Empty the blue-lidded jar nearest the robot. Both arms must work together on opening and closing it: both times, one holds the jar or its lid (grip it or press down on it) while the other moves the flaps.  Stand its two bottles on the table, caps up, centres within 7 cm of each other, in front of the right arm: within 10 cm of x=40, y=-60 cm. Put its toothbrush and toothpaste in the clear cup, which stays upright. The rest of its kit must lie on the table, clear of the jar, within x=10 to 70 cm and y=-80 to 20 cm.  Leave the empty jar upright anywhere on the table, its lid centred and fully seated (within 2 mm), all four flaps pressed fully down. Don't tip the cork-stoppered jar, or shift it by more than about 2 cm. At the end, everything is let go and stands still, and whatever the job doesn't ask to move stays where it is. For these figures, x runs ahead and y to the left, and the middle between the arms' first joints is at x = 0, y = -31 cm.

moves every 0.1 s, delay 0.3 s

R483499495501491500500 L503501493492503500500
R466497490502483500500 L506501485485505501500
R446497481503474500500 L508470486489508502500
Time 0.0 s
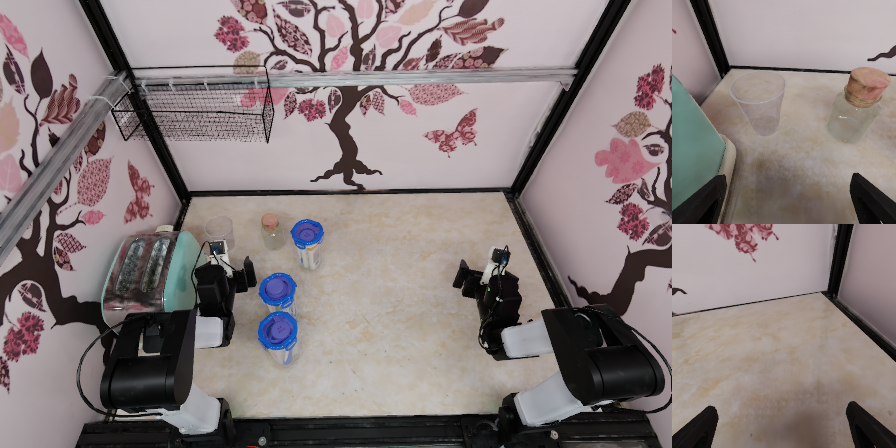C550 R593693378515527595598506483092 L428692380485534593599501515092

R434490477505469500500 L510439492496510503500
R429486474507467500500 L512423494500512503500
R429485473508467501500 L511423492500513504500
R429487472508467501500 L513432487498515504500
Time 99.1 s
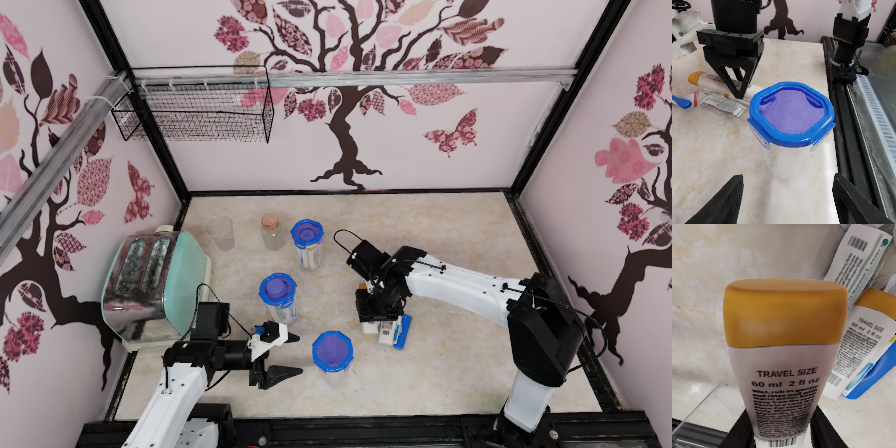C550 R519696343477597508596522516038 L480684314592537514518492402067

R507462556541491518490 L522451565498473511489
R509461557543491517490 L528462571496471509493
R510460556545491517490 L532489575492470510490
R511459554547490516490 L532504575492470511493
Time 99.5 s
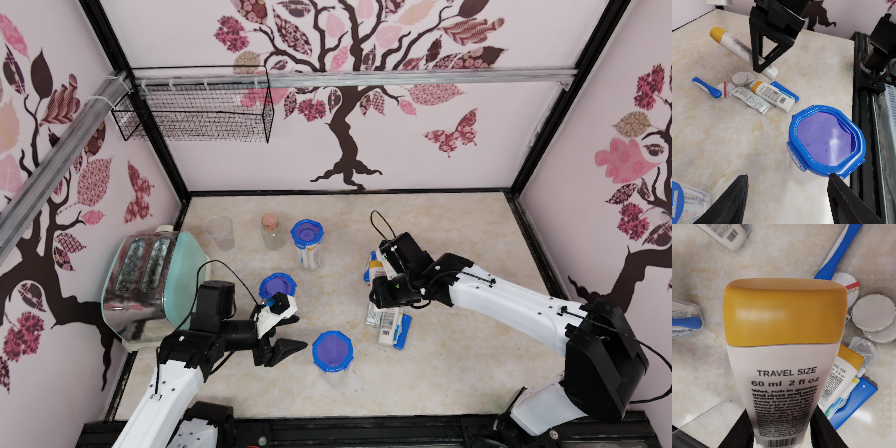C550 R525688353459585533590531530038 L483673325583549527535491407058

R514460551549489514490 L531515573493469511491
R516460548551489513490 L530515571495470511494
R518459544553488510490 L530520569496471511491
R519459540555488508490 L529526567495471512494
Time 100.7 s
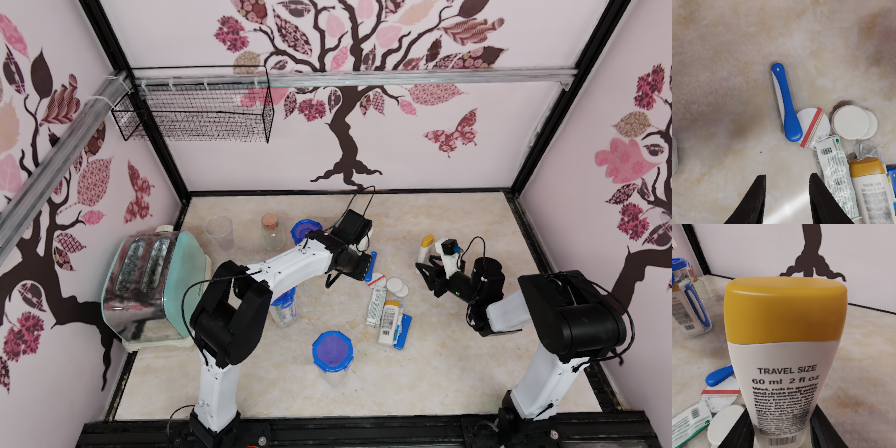C550 R558698384438524575578506562038 L516698380529588538589491455033

R536496520514495499490 L511512521499490506500
R529499514511496498490 L509508517501493505500
R519499509509496498490 L503507507501495505500
R513499507508497498490 L501507503501497504500
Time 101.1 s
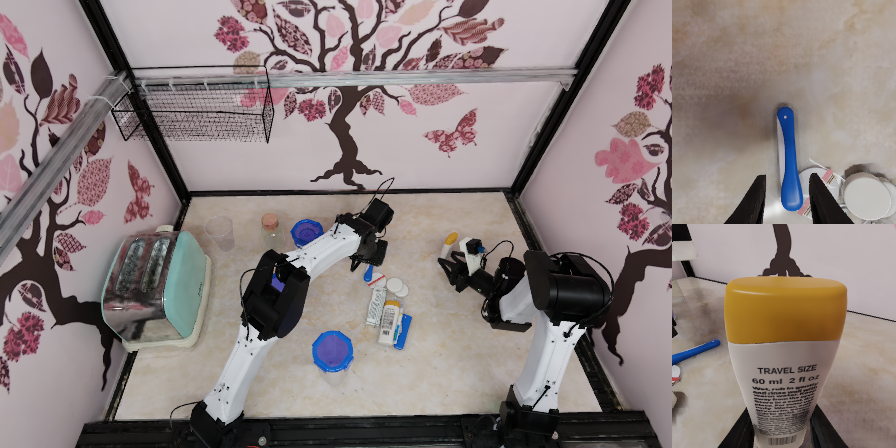C550 R576703393440517578579502561038 L524706393518591537595494468033

R506497505507497498490 L499506500501498504500
R503497504507497498490 L500506501501498503500
R501496503506497498490 L500505501501498503500
R501496503506497498490 L501505502502498503500
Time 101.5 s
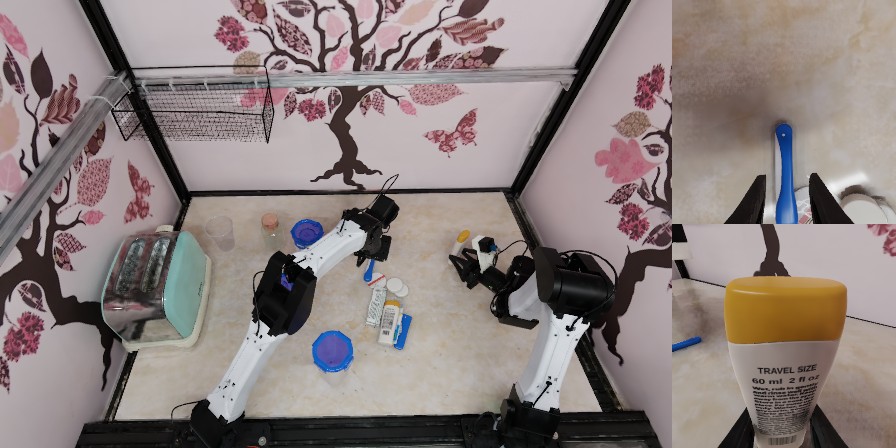C550 R583704396439515578579501561038 L525706396516591537596495472033

R502497503506498499490 L501504502502499502500
R502497503505498499490 L501503502
R502497503505499499490 L500501502
R500497501504499499490 L500500503
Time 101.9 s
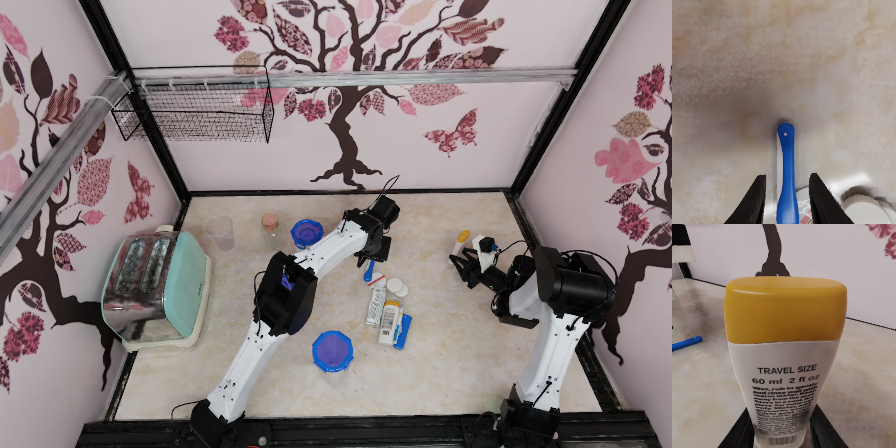C550 R583704396438514577578499562038 L525707396514592538596497473033

R499496501503499499490 L500500502
hold
hold
hold
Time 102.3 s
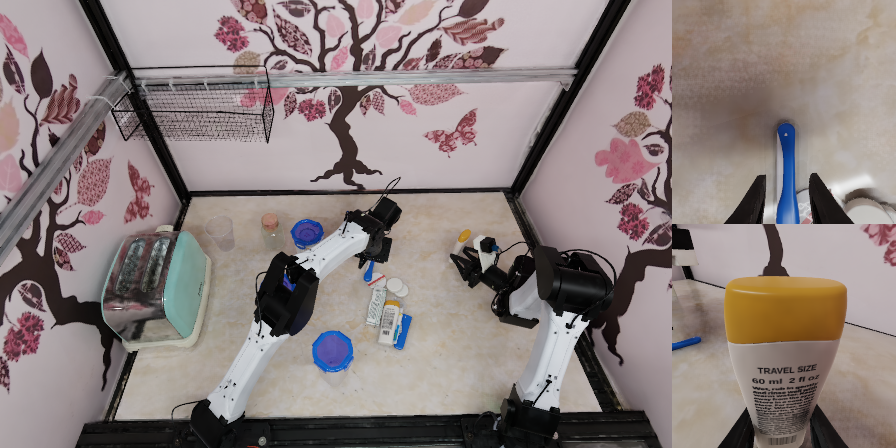C550 R583703397437512577577497563038 L525708396513591538596498473033

hold
L500502499
L499502499
L499502499
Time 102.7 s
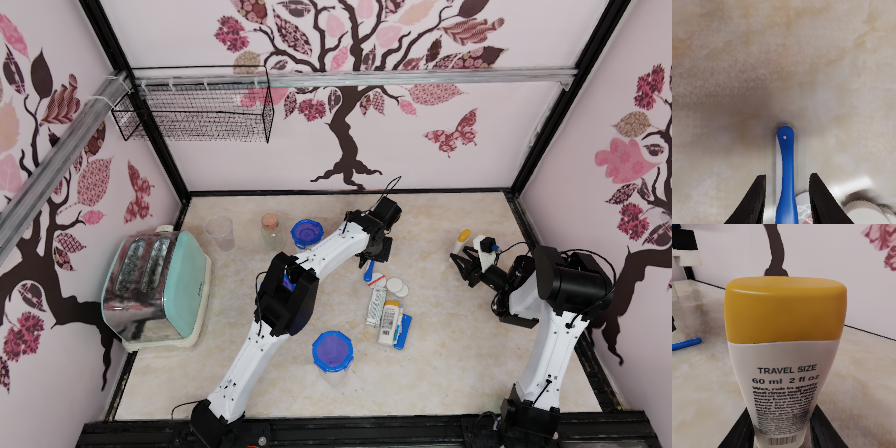C550 R583703397437511577577496564038 L525707397513591539596498473033

L499502499
L500502498
hold
hold
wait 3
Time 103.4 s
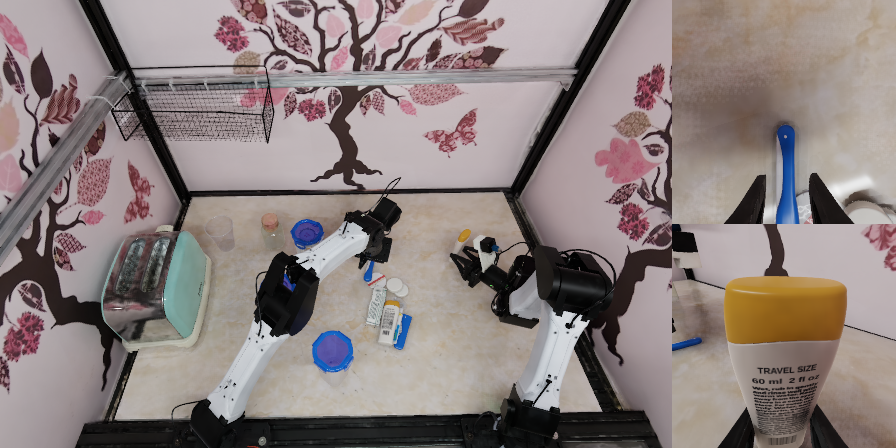C550 R583703397437511577577496564038 L525708396513591539596498473033

R500508500498501501490 L502508507
R500515501496501502490 L504517514
R501519501495501502490 L506523517500500500500
R501520501496501501490 L505524517
R501515500497501501490 L502518513500500501500
R501513500 L500511511
R501508501 L499509509500499500500
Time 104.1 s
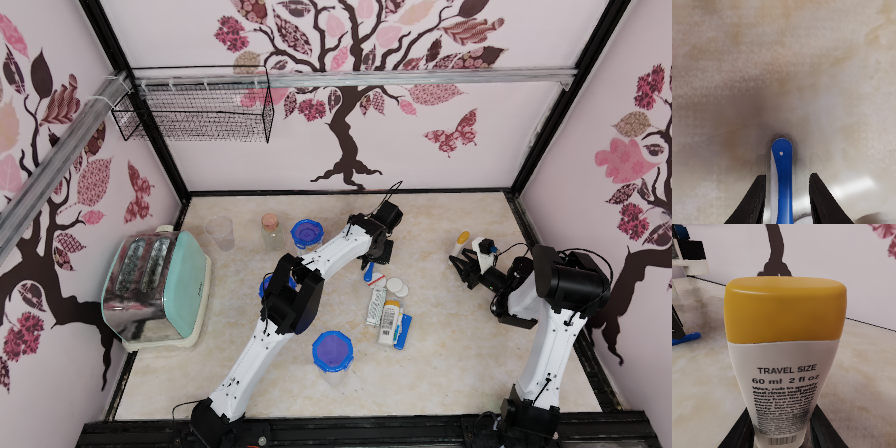C550 R583706397437513577577498564038 L527715399512592538596499473033

R501504501 L496512506
R501502501 L496512505
R501502500 L494511503
R501502500 L494511502
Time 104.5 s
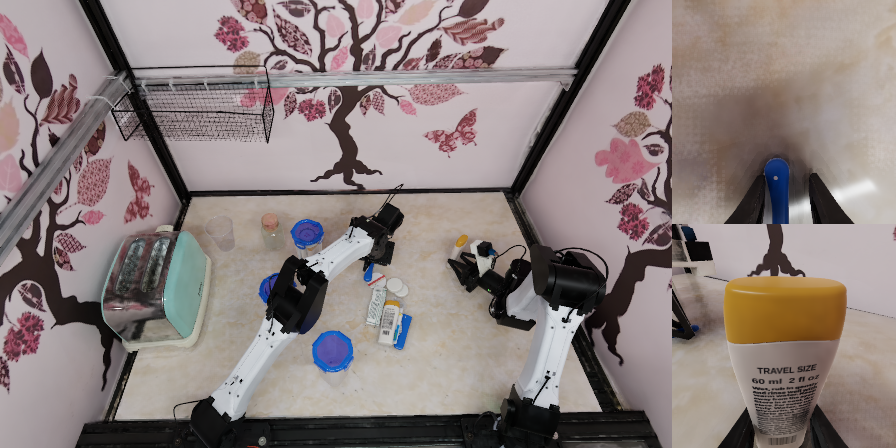C550 R583710397437515576577501564038 L528718401513591539596498473033

R501502500 L494512503
R501501500500500500514 L494511502498500502467
R501501500499500500514 L494511503498500502467
R500501500499500500535 L495511500497500502484
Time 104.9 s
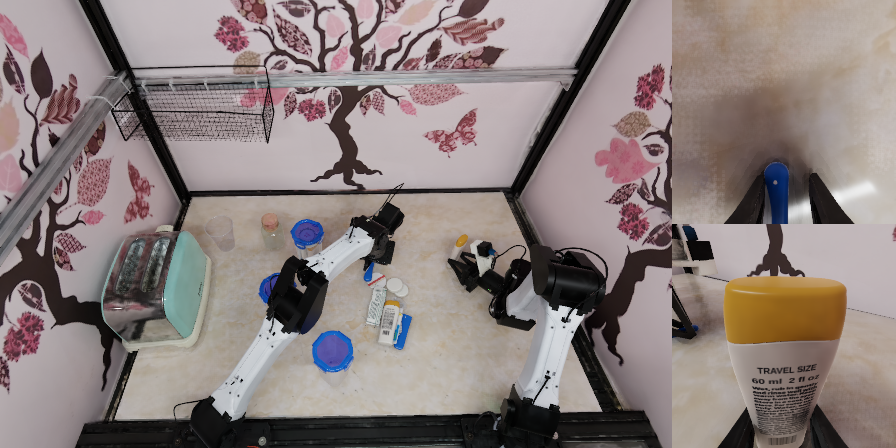C550 R583710397437514576577500564038 L529718401513591539596498473033

R498501499499499500525 L495511498497500502484
R500501495499498500518 L495511497497500502484
R503500491499497500506 L495511497497500502490
R509499484499497500500 L495506497
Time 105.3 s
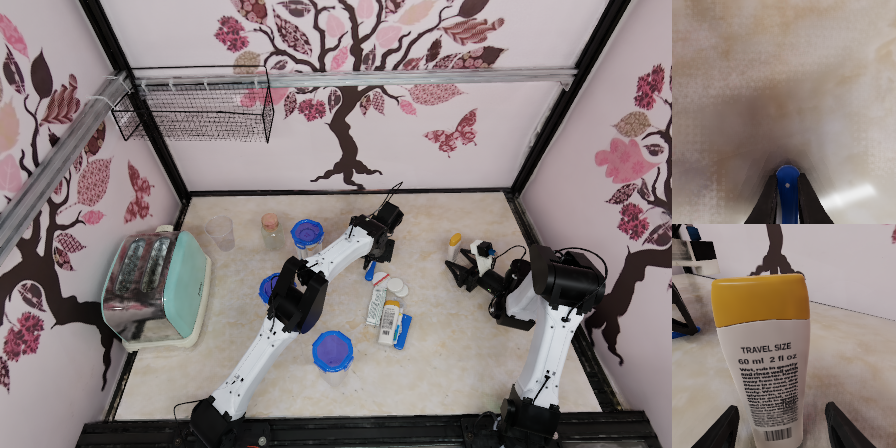C550 R583710397437514576577499564068 L529718403513591540596498474016

R515497477 L495501497498500501490
R517495474498499500500 L495491497500500500490
R515490476 L495482497
R511486481 L492470498503497499490
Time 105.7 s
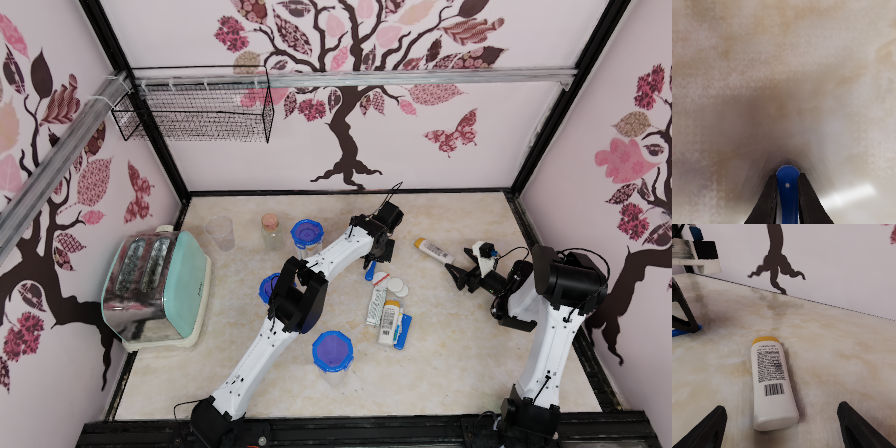C550 R585710395437514576577500564080 L529718403513591540596498474016

R508488484501497500500 L488457499505494499490
R505491486 L478436497508489500490
R502493488500498501500 L471414497511485499490
R499494491 L463396499515482498490
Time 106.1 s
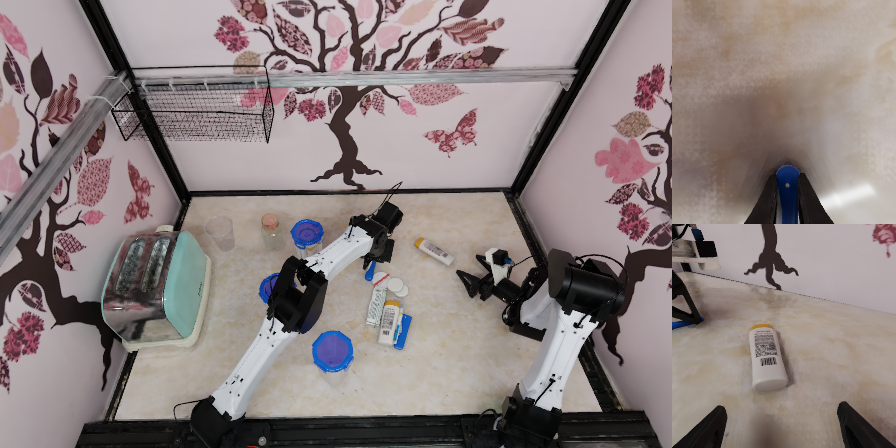C550 R592709390439515578578500562080 L528718402513591540597498474016

R498494493 L459384501519480497490
R498493495 L452388502520479498490
R498492495 L447398500519478499490
R498492495 L441411498517478500490
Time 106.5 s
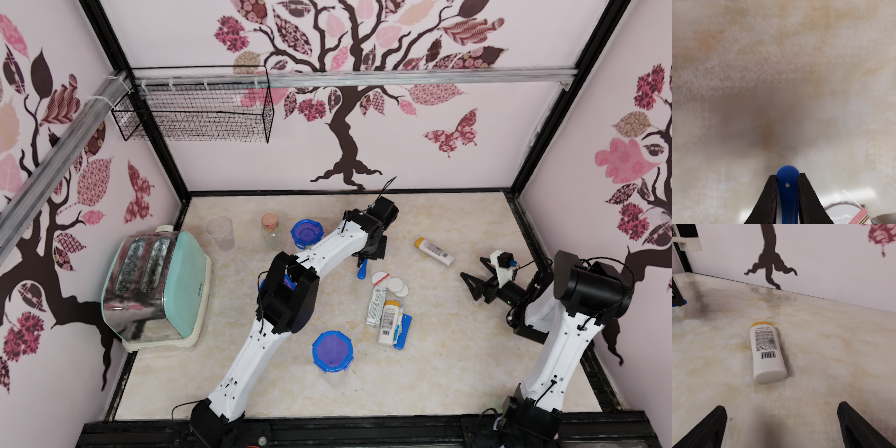C550 R594709387439515578579501562080 L519706400504590543599502485016

R498492495 L438417497516478501490
R498494496 L435419497517479501490
R499497498 L433419497518479501490
L430421497519480501490
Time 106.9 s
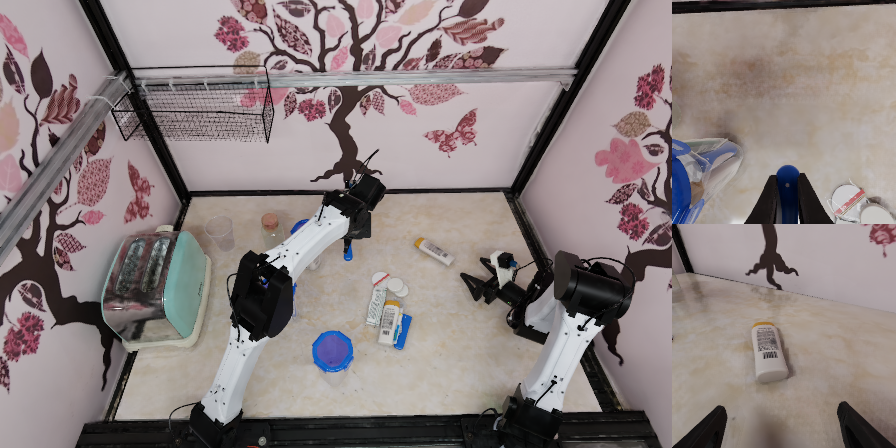C550 R593708387438515577578501562080 L505683401495584554600504504016

L429424499520480501490
L426431501521480501490
L425437503522479501490
L424446505523479501490
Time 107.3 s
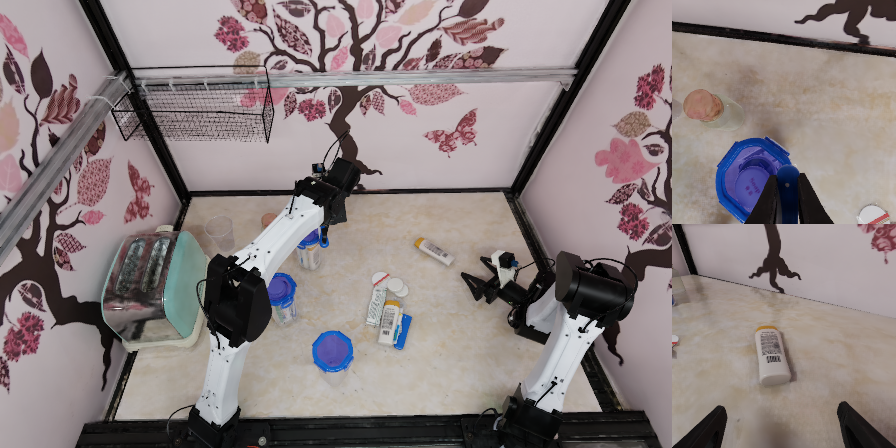C550 R593707386437514577577500563080 L485668401481577560597506524016

L425451507524479502490
L425461508524479502490
L426466510525479503490
L429479509523480504490
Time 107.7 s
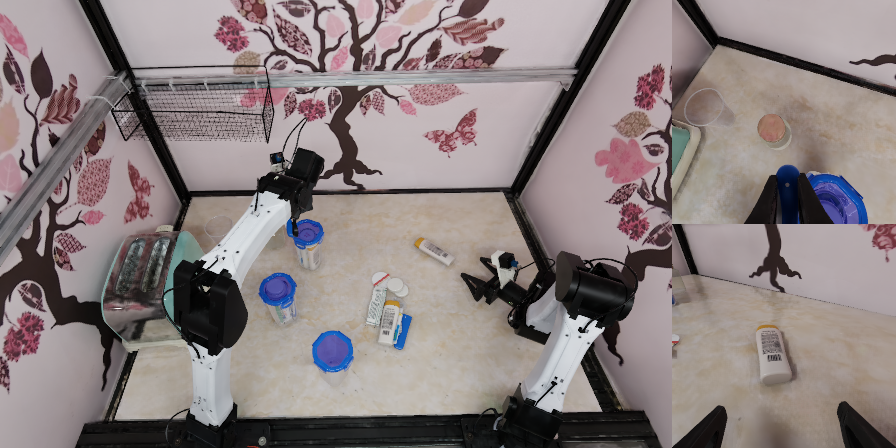C550 R593707386437514576577501564080 L461661403465570563590506543016

L433487508522480505490
L446494507520482506490
L457497507518484506490
L471498508516487506490
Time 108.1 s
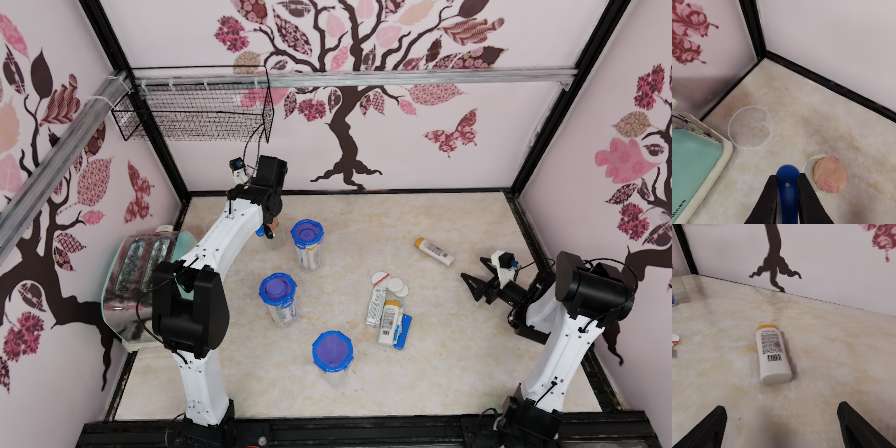C550 R593707386437514576577501564080 L437666405449562559578505562016

L479502508513490505490
L485501505510492504490
L489495503509493503490
L493484503510495502490
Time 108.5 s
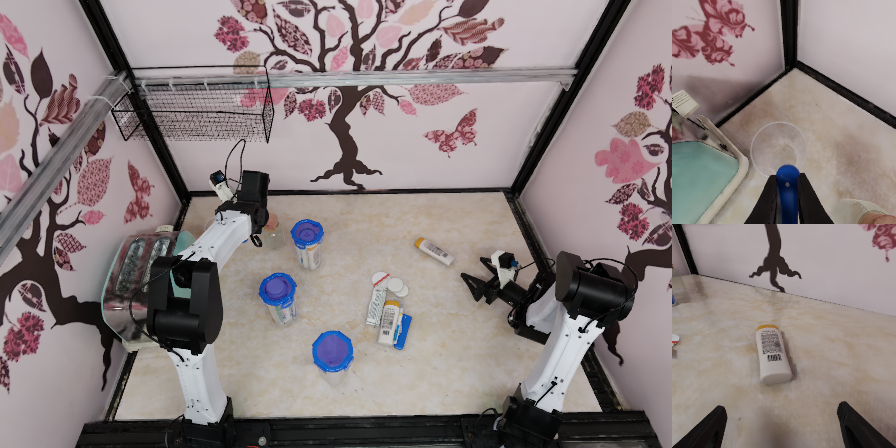C550 R593707386437514576577501564080 L423675406437555555569505572016

L495478502510496502490
L496477501509496501490
L496478500508497501490
L497478499508497501490
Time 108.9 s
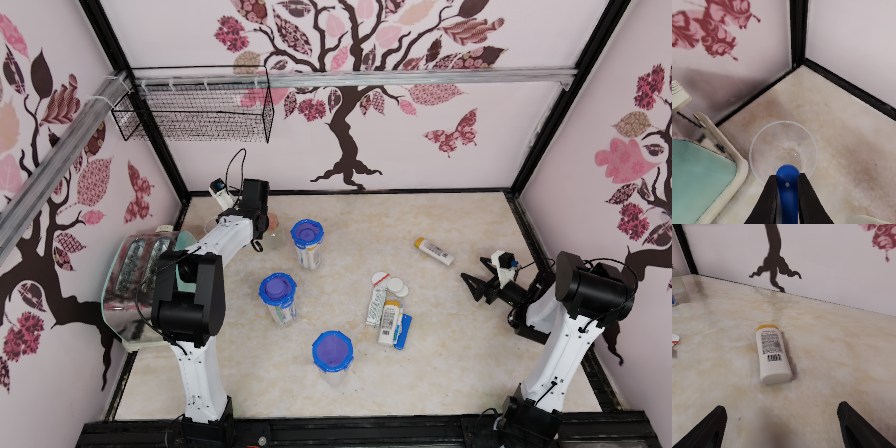C550 R593707386437514576577501564080 L420681407434553553566506575016

L497478499508497502490
L498480499507497501490
L498481499506498501490
L500483499505499500490
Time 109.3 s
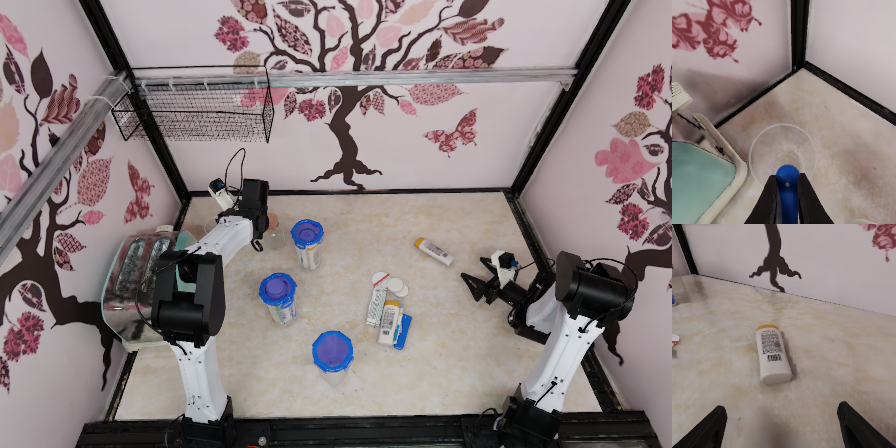C550 R593707386437514576577501564080 L420680407434552554565505576016

L501485499504500500490
L501490500
L502497500
L502503500
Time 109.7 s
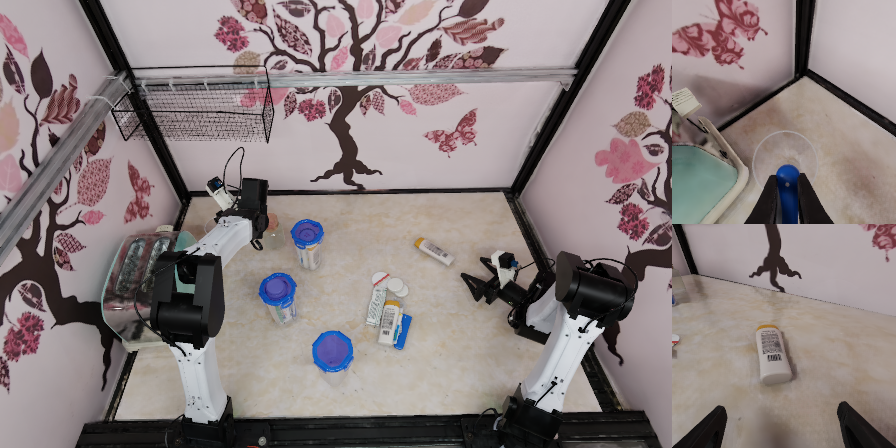C550 R593707386437514576577501564080 L419677407432549554563503577016

L502504500
L501504500
L501504500
L501504500
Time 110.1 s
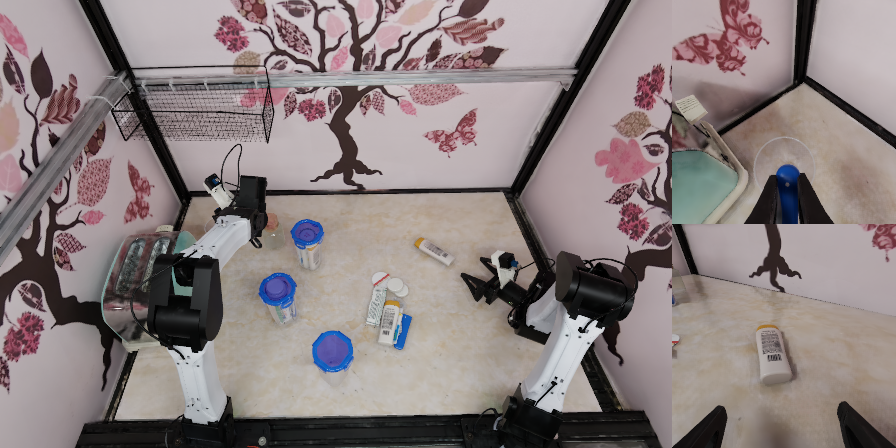C550 R593707386437514576577501563080 L419674407432548555563500578016

L501504500
L501504500
L500504500
L500503500
L501503500
L501503500
L501503500
L500503500
L500502500
L500502500
R497515494484501495500 L488487509506496508490
R495531489468503491500 L475471518513492516490
R490521493463501484493 L465465523518489520490
R486514497464499480493 L458465522520486521490
R483511498464497477490 L458483517515486519490
R484511495463497476493 L462499512510487516490
R486513492462498476490 L475504507507490511490
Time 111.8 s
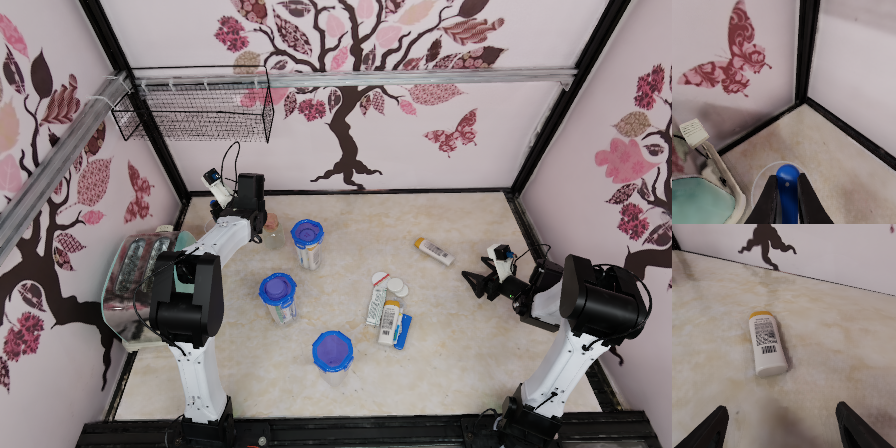C550 R593706388443534574580502561076 L414669412425534556560501580016

R488514489462499475494 L486501504506494506490
R489512488463499474492 L491500502506496503490
R490511488464498474494 L492505502507497502490
R491516488463498473493 L492518501504497502490
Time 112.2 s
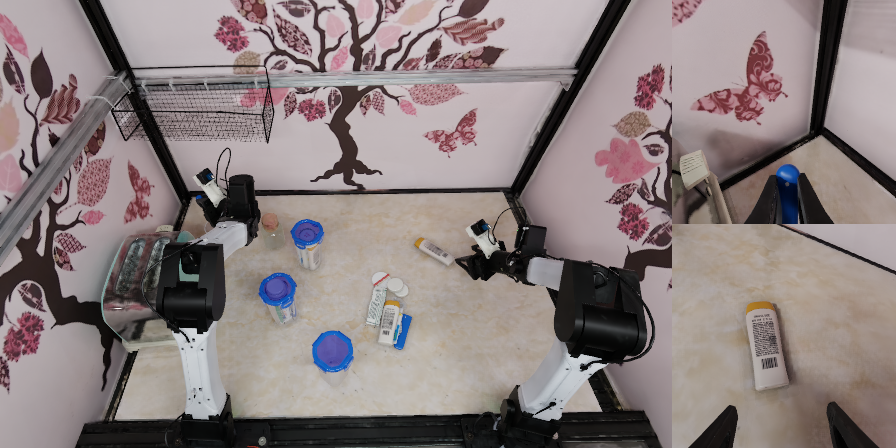C550 R588702393453564561578497563063 L404671416416519550552503585016

R492521485461499473500 L491529501502497501490
R491520486463499473500 L493532499501497501490
R490516489466498473500 L494528498502497501490
R491514494471499476500 L497524498502498501490
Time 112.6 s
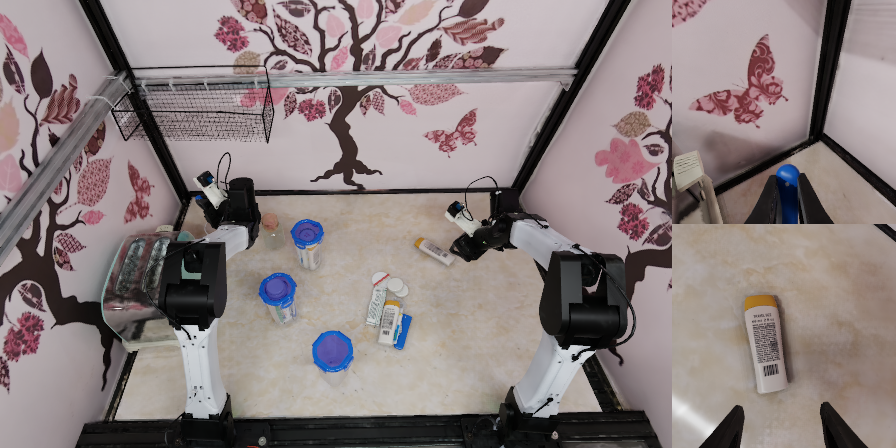C550 R583697398472587541575493566054 L404673416415515550551500586016

R491515496474499478500 L499523498
R493519497479500482500 L499519498501498501490
R493521498483500486500 L499517499
R495524494485501490500 L498510500
